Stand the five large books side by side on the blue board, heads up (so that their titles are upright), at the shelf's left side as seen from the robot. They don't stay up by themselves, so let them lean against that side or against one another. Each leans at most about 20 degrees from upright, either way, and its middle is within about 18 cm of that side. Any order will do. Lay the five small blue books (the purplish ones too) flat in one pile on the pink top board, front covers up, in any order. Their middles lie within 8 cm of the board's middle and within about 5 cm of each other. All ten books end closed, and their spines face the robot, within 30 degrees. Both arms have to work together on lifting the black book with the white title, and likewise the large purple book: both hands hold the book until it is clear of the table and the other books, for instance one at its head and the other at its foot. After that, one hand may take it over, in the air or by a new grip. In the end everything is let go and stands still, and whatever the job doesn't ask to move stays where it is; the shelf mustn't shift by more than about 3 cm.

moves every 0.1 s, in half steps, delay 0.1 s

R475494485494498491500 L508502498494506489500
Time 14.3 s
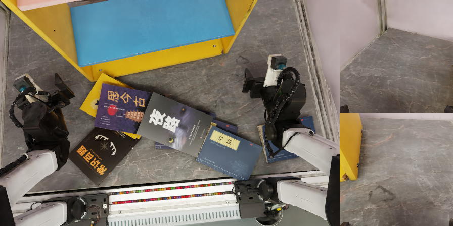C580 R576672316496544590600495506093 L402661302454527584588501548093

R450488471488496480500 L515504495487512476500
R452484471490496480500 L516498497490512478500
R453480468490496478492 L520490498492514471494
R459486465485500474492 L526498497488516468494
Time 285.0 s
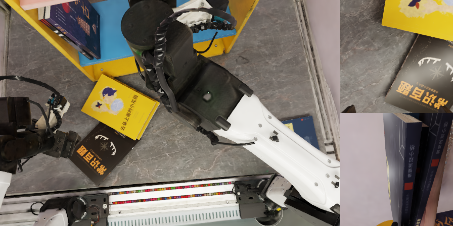C580 R492581322485511598501599488006 L426659261506597522596500471080

R499506527
R499504525
R498504509
R497506493
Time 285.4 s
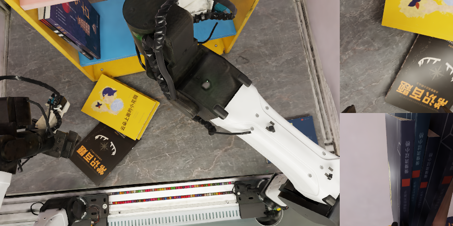C580 R493581326485512598501599488006 L426659261506597522596500471080

R495506474
R497506464
R500504457
R505494454
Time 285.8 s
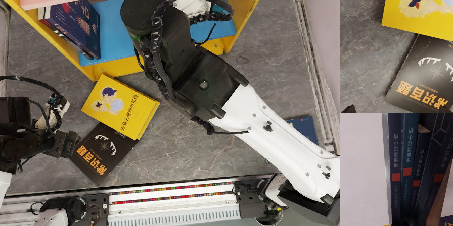C580 R491583325485513598503599487006 L426659261506597522596500471080

R514482458503502506500
R517480464503504506500
R516484466503504506500
R512488467503504506500
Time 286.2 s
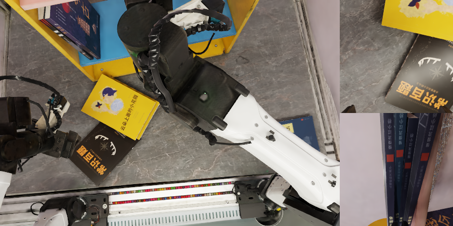C580 R491583321484514598504599487006 L426659261506597522596500471080

R512492467503504506500
R513488473503504506500
R514484479503504507500
R513480483503504507500
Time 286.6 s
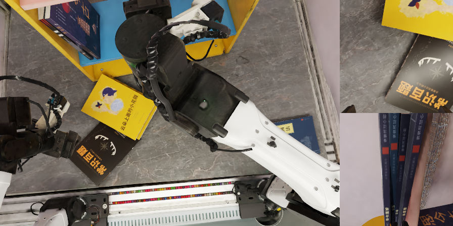C580 R491584318484514598505599486006 L426659261506597522596500471080

R513482485503504507500
R511482486503504507500
R511482486503502507500
R509486486503502507500
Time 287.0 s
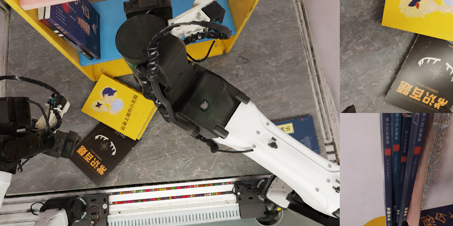C580 R491583317485514598504599487006 L426659261506597522596500471080

R509488492503502506500
R504496497
hold
R496506501
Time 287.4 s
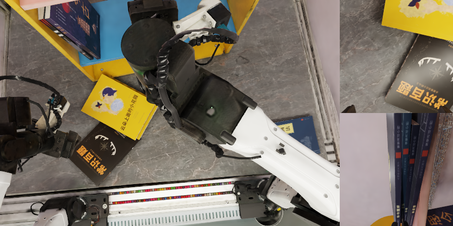C580 R493581316486511598501599489006 L426659261506597522596500471080

R496506501
R496504501
R496504501
R496504501
R498504500
R498504502
R498504502
R500502492498500500507
R504502481498502500507
R506512476501500484500 L505504503500502500500
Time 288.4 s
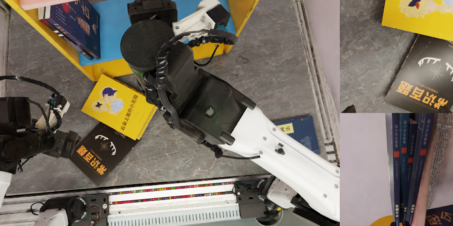C580 R492582316485511598501599489010 L426659261506597522596500471080

R510520476504496467500 L511510504
R517518480508494456500 L513514506500504498500
R519512482513492451500 L515516505
R517510480514490448505 L515516505500502500500
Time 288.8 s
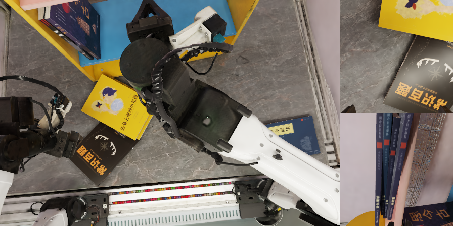C580 R493588312485514598517598488012 L427660261507597521595500469080

R514510479514488446505 L518516507500502500500
R510510480514486446507 L516516507
R510512480514486446505 L512516508500500500500
R508516480514484446507 L511514506
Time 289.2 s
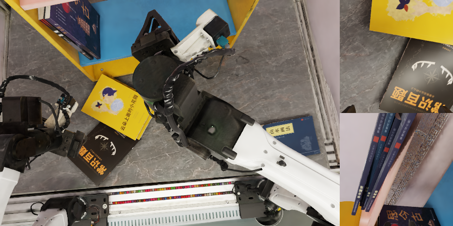C580 R495593309483514598546589495021 L430662262508597521594499467080

R506518478514484446505 L511514506500502500500
R506520478514484446507 L511514504
R506520476514484448500 L511514504
R506522476516482448506 L511514504498500500500
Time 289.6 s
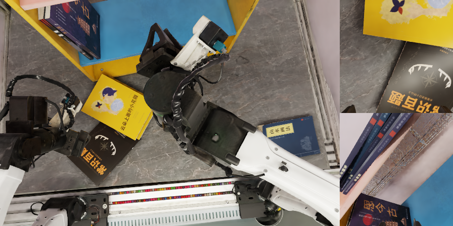C580 R497600306481515597568573502029 L432664262509597521594499465080

R506522476516482448500 L511514504
R504524477516482448506 L509514504498500502500
R504522477514482448505 L509514504
R504526477514482448507 L509514504
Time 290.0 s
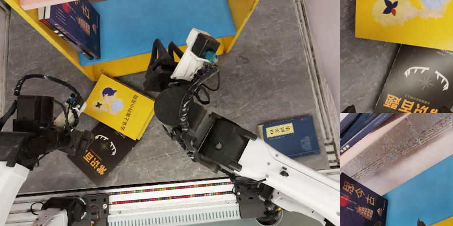C580 R499607302478516596585551511036 L434665263509598520593499464080

R506528476514484448500 L509514502500500502500
R506530476514484448506 L507514503
R504532477515482450500 L507514503498500502500
R506532476515482450506 L507514505
